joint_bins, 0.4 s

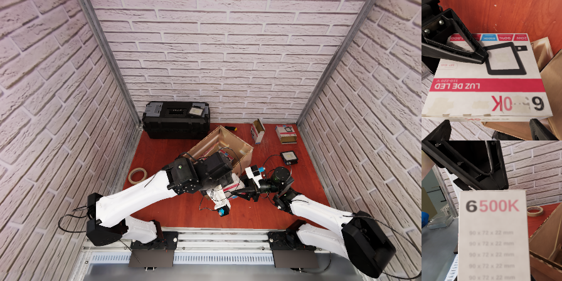R joints 33 63 20 43 -62 12, 153 -32 240, -7 100 0, 97 7 -22, 37. L joints -66 77 88 -68 -11 100, 158 23 294, 38 -43 -82, -18 84 -52, 77. Camera -128 71 893, 63 -1 -78, 0 -100 2

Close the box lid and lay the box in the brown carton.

128 128 128 127 128 128 96 130 128 133 123 129 130 213
